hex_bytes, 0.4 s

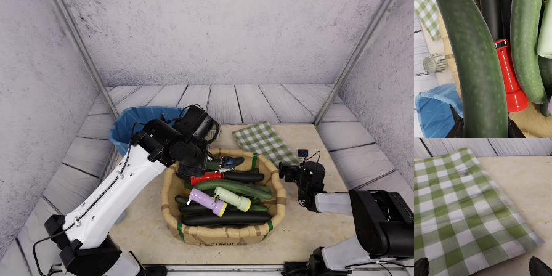R 377 723 474, 4 44 90, 100 1 -5, 88. L -19 491 335, 26 88 40, -20 46 -87, 34. Camera 803, 0 75 66, 100 1 0

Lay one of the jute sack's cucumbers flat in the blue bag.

80080080080080080000039157F8F69217CD84BB12
